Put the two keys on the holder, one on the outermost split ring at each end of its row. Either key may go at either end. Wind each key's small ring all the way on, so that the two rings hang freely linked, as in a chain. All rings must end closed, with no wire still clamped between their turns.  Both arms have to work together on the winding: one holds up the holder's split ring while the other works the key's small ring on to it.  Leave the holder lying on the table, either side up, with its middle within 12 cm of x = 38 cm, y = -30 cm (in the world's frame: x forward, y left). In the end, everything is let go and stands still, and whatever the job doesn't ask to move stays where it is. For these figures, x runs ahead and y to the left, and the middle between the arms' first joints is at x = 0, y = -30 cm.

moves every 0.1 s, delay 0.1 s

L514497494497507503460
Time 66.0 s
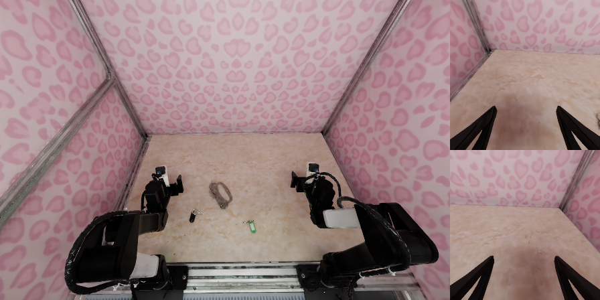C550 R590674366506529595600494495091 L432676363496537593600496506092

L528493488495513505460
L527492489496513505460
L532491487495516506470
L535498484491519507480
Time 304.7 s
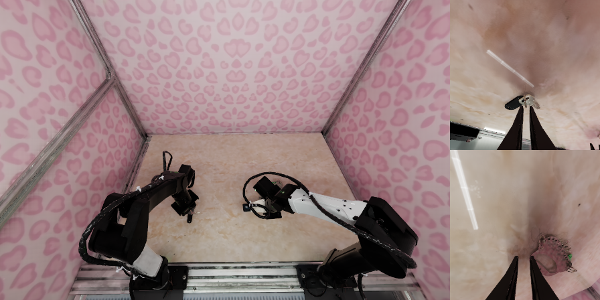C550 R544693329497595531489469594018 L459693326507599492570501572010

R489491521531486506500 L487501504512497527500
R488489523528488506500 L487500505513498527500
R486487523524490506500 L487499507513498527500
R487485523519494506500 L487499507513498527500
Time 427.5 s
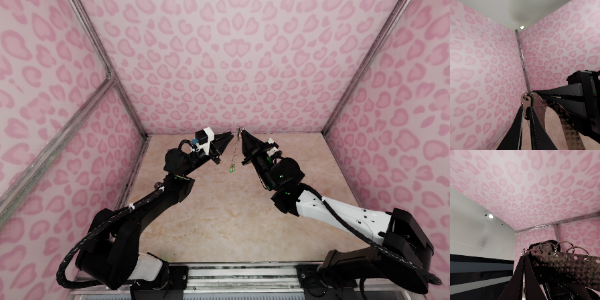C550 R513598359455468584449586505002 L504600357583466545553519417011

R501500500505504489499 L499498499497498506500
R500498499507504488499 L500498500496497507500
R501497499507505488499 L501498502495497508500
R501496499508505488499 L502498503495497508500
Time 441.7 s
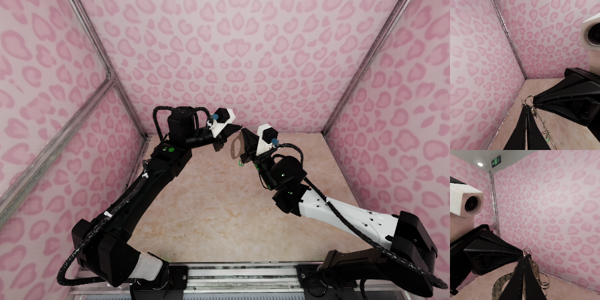C550 R513595358456470584588506548002 L510596361591510540535532412002

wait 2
R499499500498503503499 L499501500500500499500
R500497500497507508499 L499501500501501498500
R502495501496505510499 L499501500501501497500
R503493501495502512499 L500499498502502496500
R506492501496499513499 L501498497502503495500
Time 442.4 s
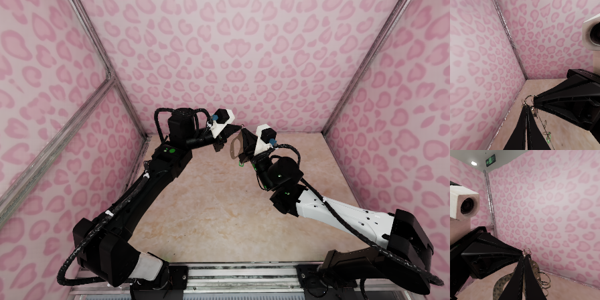C550 R513596359461471587589511544002 L510597362591508541537532413002

R507492501496498513499 L501497497502503495500
R507494502496497513499 L500498496502504495500
R509495503496497513499 L500498496502504495500
R508495502497498510499 L500497496502504497500
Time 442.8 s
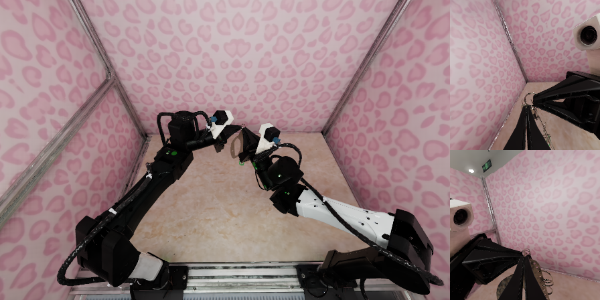C550 R514596359461471587586522546002 L510597362592502540537532413002

R507495501498499507499 L500497496501503498500
R506495500499500504499 L500498496501503499500
R506496500500500503499 L500499496
R506496501 L500499497
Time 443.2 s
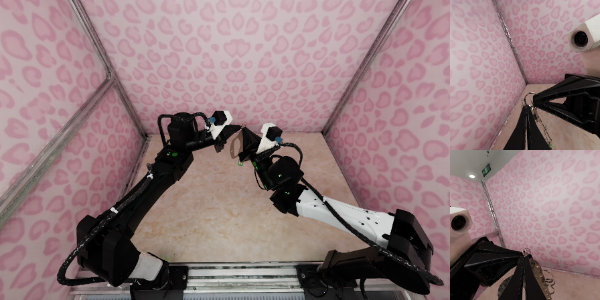C550 R514595359461470587584526547002 L510597362592501539537532413002

R506496501 L500499497
R507497501 L501500497
R507497500 L501500497
R507497500 L501500497
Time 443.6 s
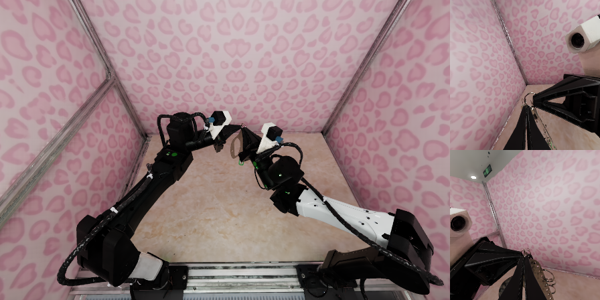C550 R514595359460470587583527548002 L510596362592500539537533413002

R505497500 L501501498
R504498500 L501502498
R503500500 L501502498
R503501500 L501502499
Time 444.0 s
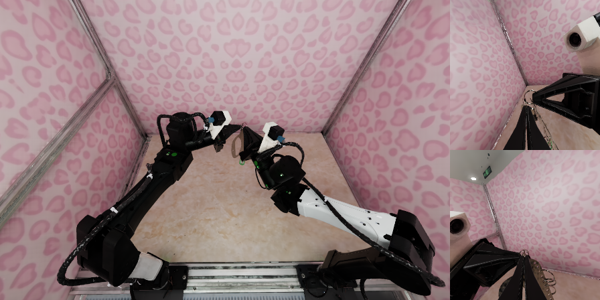C550 R514594359460469587583527548002 L510596361592499538536533413002

R502501500 L500502499
L500502499
L500502500
L500502500
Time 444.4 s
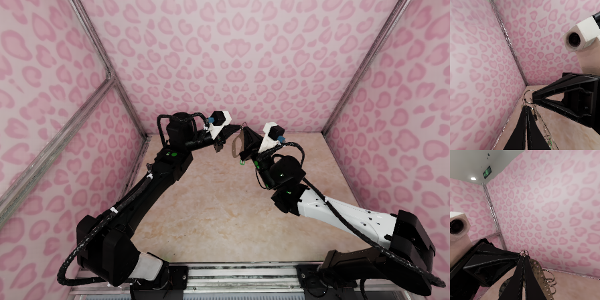C550 R515594359461469587583528548002 L510596361593499537536533413002

hold
R500502501
hold
hold
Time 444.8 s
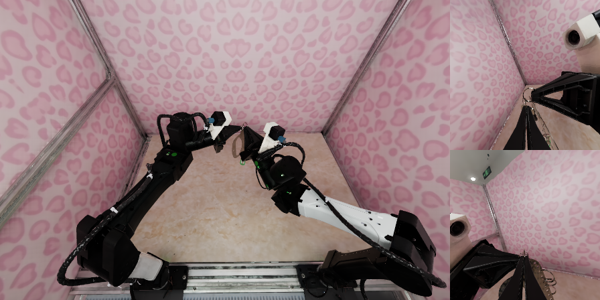C550 R515594359461469587584528548002 L510597361593500537535532412002

hold
R500502500497498507499 L500499501501500498500
R500503500493495514499 L500499501502501496500
R499503500491493520499 L500500501503501494500
R499504500490491523499 L500499501504502493500
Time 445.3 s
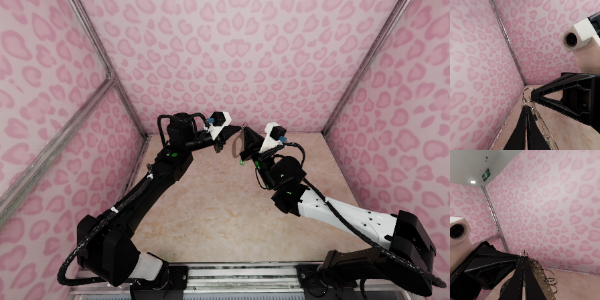C550 R515595359461469587579537548002 L510597361593499537535531412002

R499503499489491524499 L500498501505503493500
R498503500489490525499 L500497502505503492500
R498503500489490525499 L501498502505503492500
R497504500489490525499 L501500503505503492500
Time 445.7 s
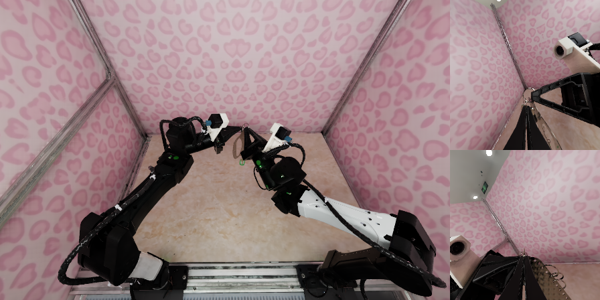C550 R516595359462468587564559549002 L510597360594492534535531412002

R497505500488490525499 L501500503505503492500
R496505501488489525499 L500499503505503492500
R496506501488489524499 L500499503505502492500
R495506501488489524499 L500499503504502492500
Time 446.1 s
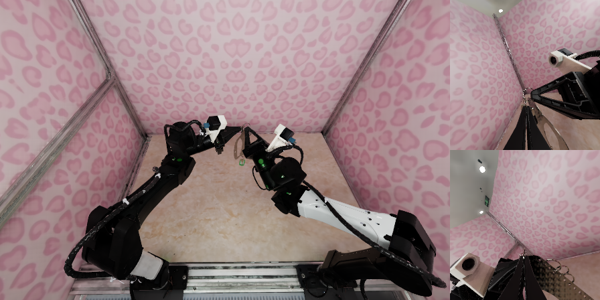C550 R516594359463468587543578547002 L511597360594484531534532412002

R495506501488489524499 L500500503504502491500
R495507501488489524499 L499501503504502491500
R495507501491492517499 L499501503503501494500
R495507501494494510499 L499501503502500496500
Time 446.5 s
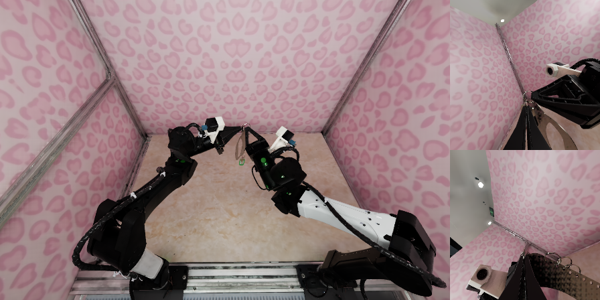C550 R516595359463468587519589541002 L511597361593477528534532412002

R495506501497497504499 L499501503502500497500
R494507501498498501499 L499502503
R494507501 L499504504
R494508501 L499505504
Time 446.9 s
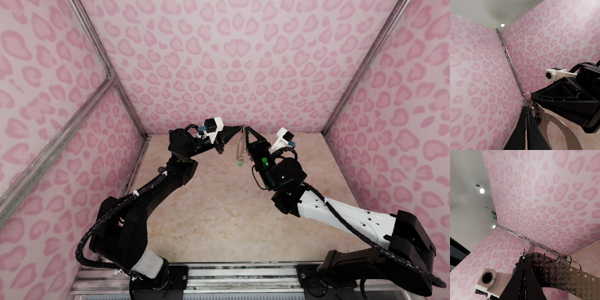C550 R516594358463467587514591540002 L511596360593474526534534412002

R494508501 L499504504
R494508502 L499504504
R495507502 L499503503
R496506502 L499502503
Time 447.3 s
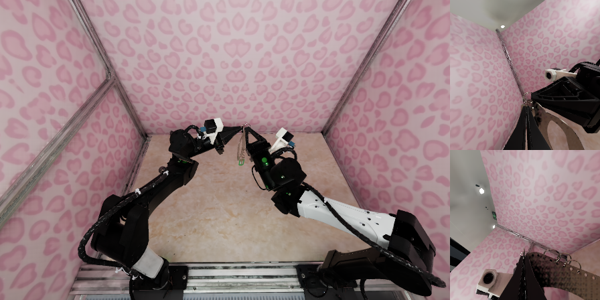C550 R516595359463468587514591539002 L511597361593474526534533412002

R497504501
R498502500
R498502500
R498502500
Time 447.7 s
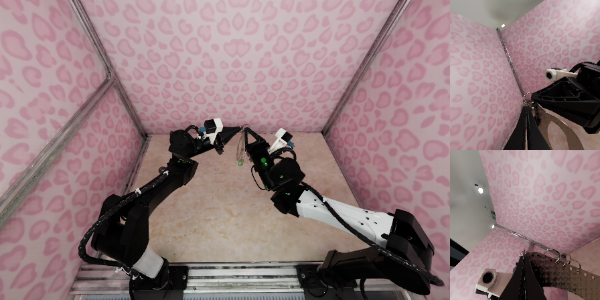C550 R516596359463468587514591539002 L511597361593474527535533412002

hold
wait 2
R500501501498498505499 L501499500500500499500
R500501501495496510499 L501499500501501497500
R500501501493494515499 L501499500502501496500
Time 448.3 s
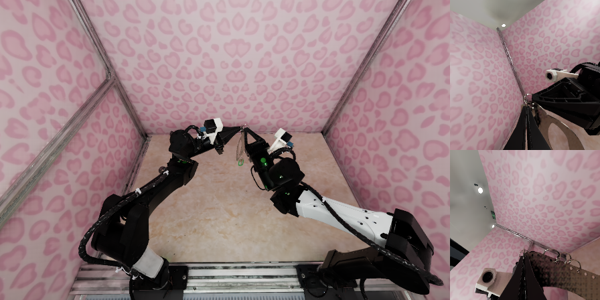C550 R515596359463469587512592538002 L511597361593474527535532412002

R499501500492493518499 L500498500503501495500
R499501500492492519499 L499498499503501494500
R499501499492492520499 L498497499503501494500
R499501499492492520499 L498497499503501494500
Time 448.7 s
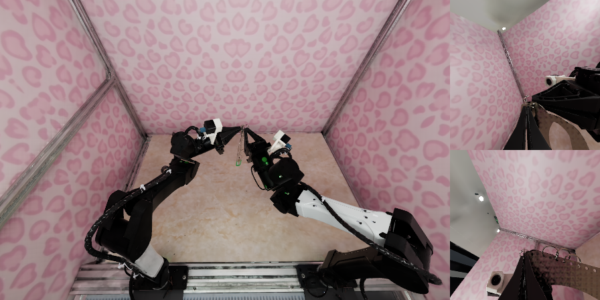C550 R515597360463469588494595531002 L511598362592470525534532412002

R499500499492492520499 L498497499504501494500
R499500499492492521499 L498496498504501493500
R499500498491492521499 L498496498504501493500
R499500498491492521499 L498495498504501493500
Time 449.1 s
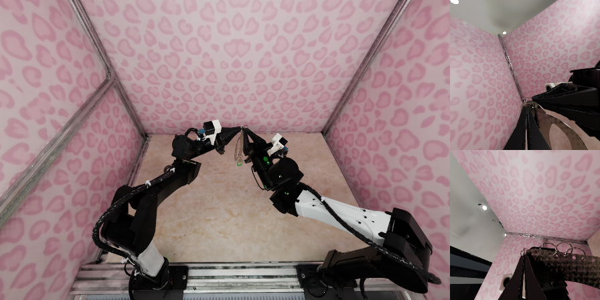C550 R515597360463469587475594523002 L511598362591466522534532412002

R498500498491492521499 L498495498504501493500
R498501498494494515499 L498495498503500494500
R498500498496496510499 L498494498503499496500
R498500498498498506499 L498494498502499497500
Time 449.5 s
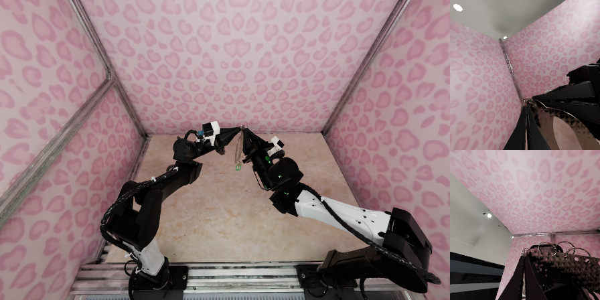C550 R515597360463469588460590515002 L511599362590462520534532412002

R498500498499498504499 L498494498502499497500
R498501498 L499494498502499497500
R498501498 L499495498502499498500
R498503499 L499497499
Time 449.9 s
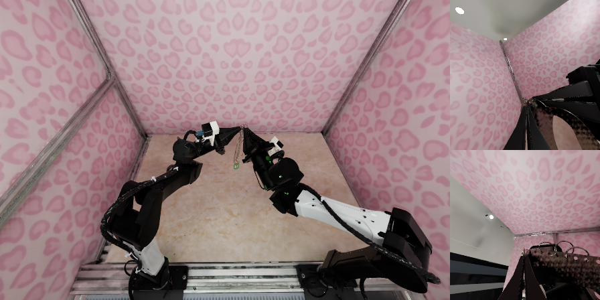C550 R515596360463468587457589515002 L511597362589460520535533412002

R498502499
R498502499
R498502499
R498502499
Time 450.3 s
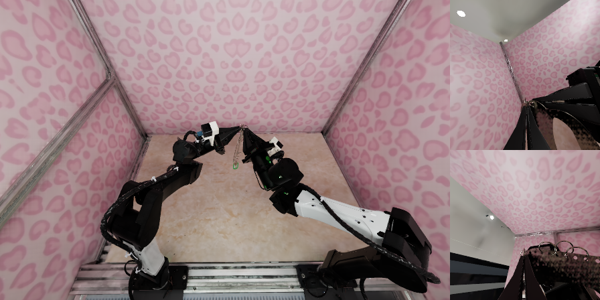C550 R515596360463468587456589514002 L511597362589459520535534413002

R498502499
R498502499
R499501500
hold
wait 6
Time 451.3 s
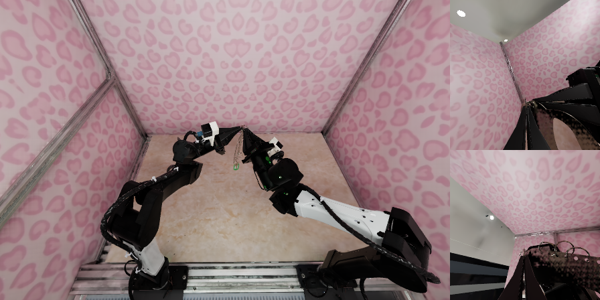C550 R515597359463468587456589514002 L511597362589459520535533412002

hold
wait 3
R499501499499499501499 L500500501500500499500
R498501499498498504499
R498501499497498506499 L500500501501500498500
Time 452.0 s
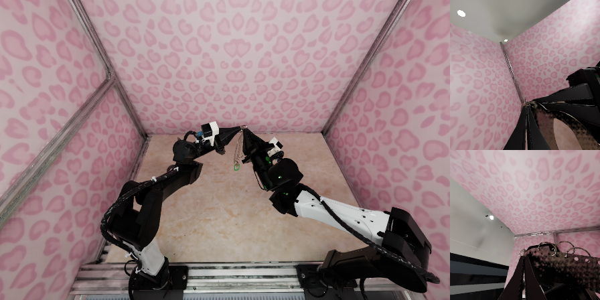C550 R515597360463468587456589514002 L511597362589459520535533412002

R497502499496497507499 L500500501501501497500
R497502499496497508499 L500500501501501497500
R497502499496497508499 L500501501501501496500
R497501499496497509499 L501500501501501497500
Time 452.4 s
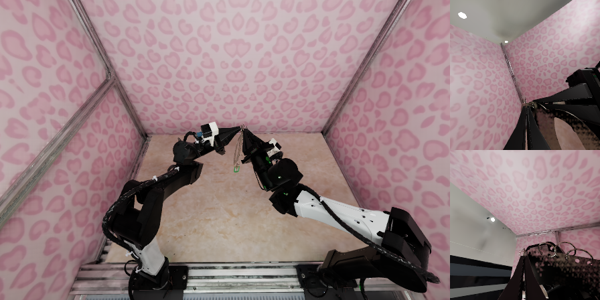C550 R515597360463468587450586510002 L510597362588457519535533413002

R496500498496497509499 L501499501501501497500
R497500498497497507499
R497499498498498505499 L501498500
R497498498499498504499 L501498500
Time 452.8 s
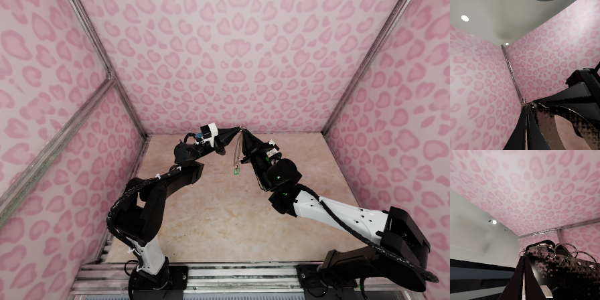C550 R515598360464469588445583507002 L510598362587455519536533412002

R497498498500498503499 L501498500
R497498498 L501498500
R497499498 L501498500
R496499498
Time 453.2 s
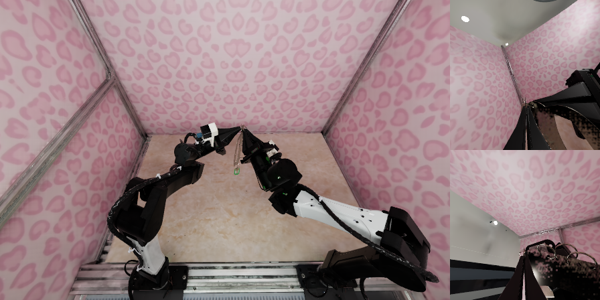C550 R515597360464468588443582507002 L511597362587455518535533412002

R496500498
R496501498
R497501499
R497501499
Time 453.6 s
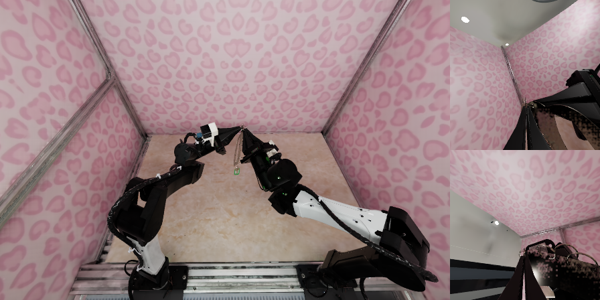C550 R515597360464468588442581507002 L511597362587455518535533413002

R497501499
R498500499500500498499
R499500499 L500501501499499502500
R500500500501500496499 L500501500499499503500
R500499500501500495499 L500501500498499504500
R500499500501500495499 L500501500498499503500
R500498499501500496499 L500500500498499503500
R500498499501500496499 L499500500498499503500
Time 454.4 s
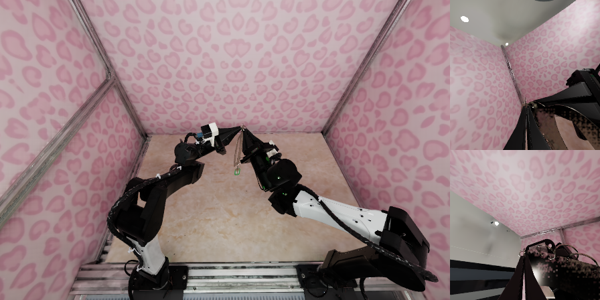C550 R515598360465468588443582507002 L511598362588455519536533413002

R500498499502500496499 L499499499498499503500
R499497498502499496499 L499499499
R499497498502499496499 L498499499
R499497498502499496499 L498499499
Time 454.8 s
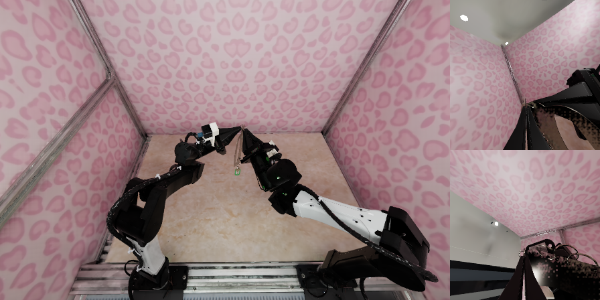C550 R515598360465468588443582507002 L511598362588456519536533413002

R499497498502499496499 L498499499
R499497498502499496499 L498499499499500502514
R499497498502499496499 L498499499498500502509
R499497498502499496499 L499499497499501502505
R501495499 L502499491501503503500
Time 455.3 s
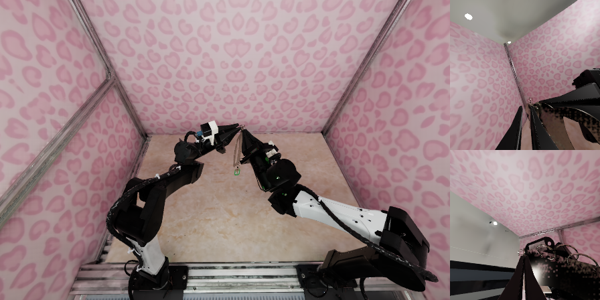C550 R514599359462470588445583506002 L510598365587457524539530413010

R505494501 L502497488503503502500
R506494501 L502497487504504502500
R506495502 L502498488504504502500
R507496503 L502499489503503501500
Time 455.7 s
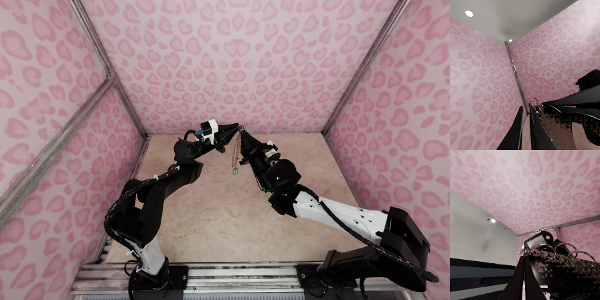C550 R513598358461469586447584506002 L510597364587457524539530413010

R507498503500503501499 L503501491503503501500
R507498504500503502499 L503501491503503501500
R506499504499503502499 L503502493502503501500
R506499503499503501499 L503502493502503501500
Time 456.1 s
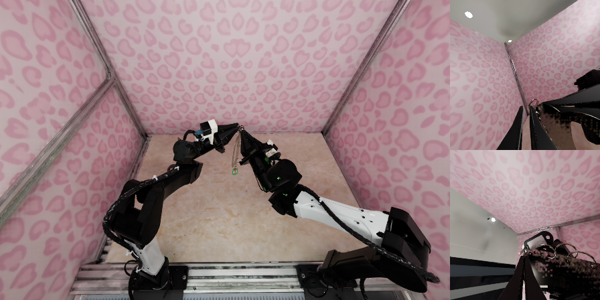C550 R513597358460468586447584506002 L510597364587457523539530413010

R505499502 L503502494502503501500
R504499502 L503502494502502501500
R503500502 L503502496
R503501503 L503503497
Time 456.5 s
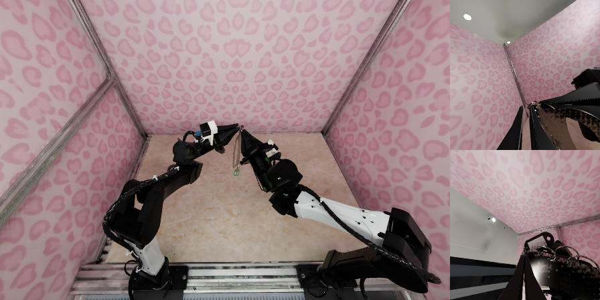C550 R514597358461468586446584507002 L510597362588457521537533413010

R502500502 L502501500
R502499501 L501501503
R500497499 L498501507497498499500
R500497499 L498501507497498499500
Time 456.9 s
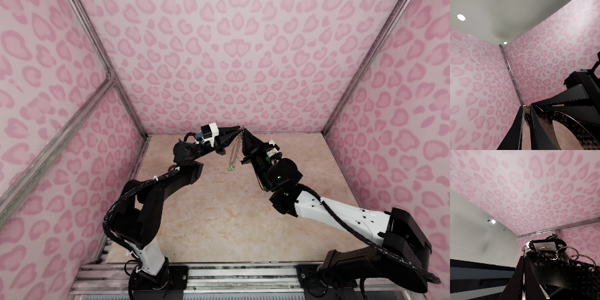C550 R515598359463470588447585507002 L511597361589457518534535413010

R500497499 L498501506497498499500
R500497499 L499501506
R500497499 L499501506
R500497499 L499501506
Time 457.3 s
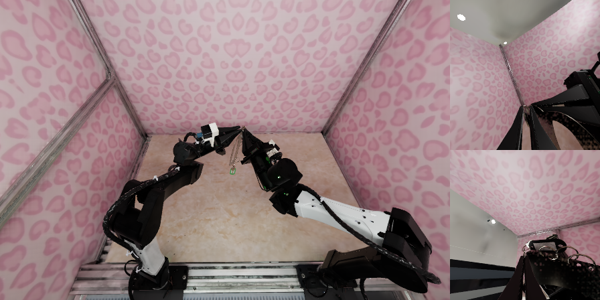C550 R515598359463470588447585507002 L511597361589457518534535413010

R500497499 L498501505
R500497499 L498501505
R500497499 L498501504
R500497499 L498501504
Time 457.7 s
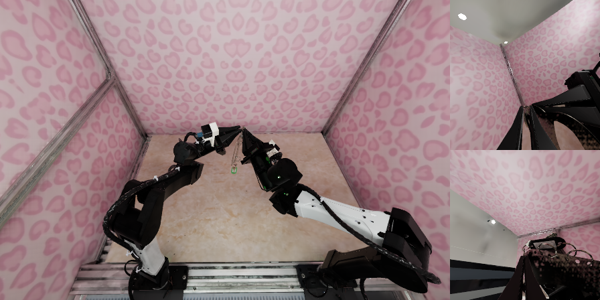C550 R515598359463470588447585507002 L511597361588457519535534413010

R500497499 L499501503
R500497499 L498500503
R500497500 L499500502
R501497500 L499500502
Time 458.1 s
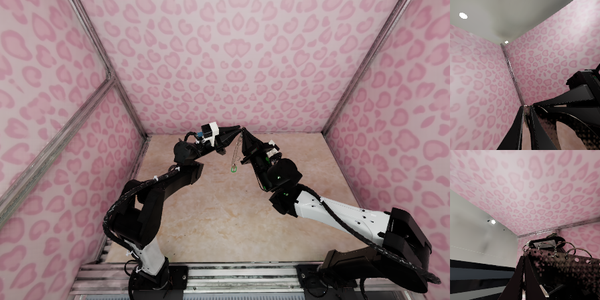C550 R514598359463470588447584506002 L511597361588458520535533412010

R501497500
R501498500
R501498500
R501498500
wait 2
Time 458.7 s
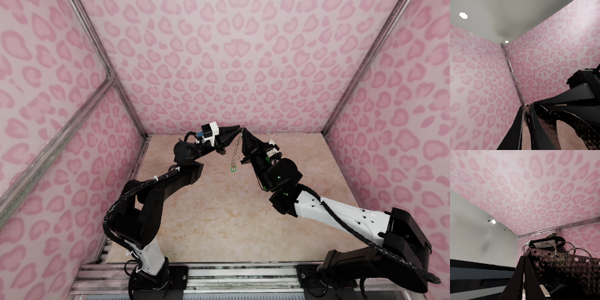C550 R515597359463469588446584507002 L511597362588458520535533412010

hold
hold
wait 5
L494503499
L488506497
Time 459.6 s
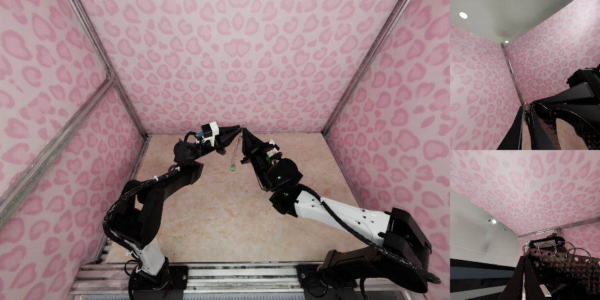C550 R515597359463469587446584507002 L511597362588458520535532412010

R500501501502502495499 L484508495500499503500
R500501501504504491499 L481509493499499506500
R500501501505504490499 L486504489500500506500
R500501501506505487499 L490500487500500507500
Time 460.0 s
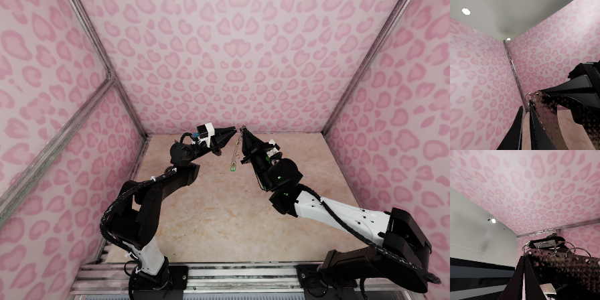C550 R515597359463469587450586509002 L505599362588460524538530412010

R500501501507506484499 L493503488499500509500
R500502501508507482499 L496506491497499511500
R500502501508508480499 L497507494497499512500
R500502501509508479499 L500508495496499512500
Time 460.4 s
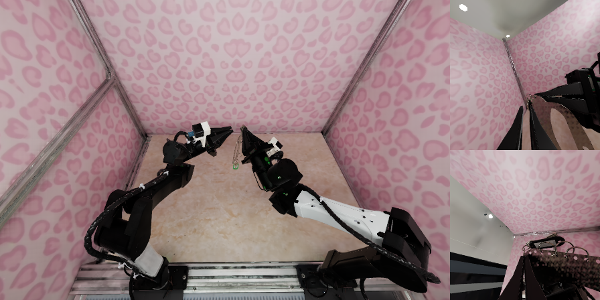C550 R514597359463468587462591517002 L503597360590465526537532413010

R500503501509508479499 L500510496496498512500
R501503501509508479499 L500509497496498512500
R500503501509508479499 L500506496497498512500
R500504501508509478499 L500503496497498512500
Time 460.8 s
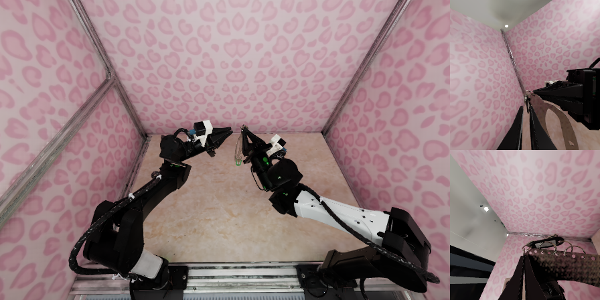C550 R514597359462468587480594526002 L503598359592476531537530412010

R500505501508509478499 L500499496498499512500
R501505502508509478499 L500498495500500509500
R501505502508509478499 L500500495501500506500
R501505502508509478499 L500503496501501504500
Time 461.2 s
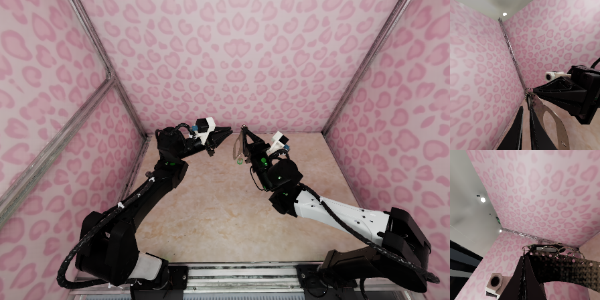C550 R514597359462468587499594534002 L503598359593484533537530412010

R501505502508509478499 L500501496502501503500
R501505502508509478499 L500498495503502502500
R501506502508509478499 L499496494504502501500
R501506502508509478499 L499495494504502501500
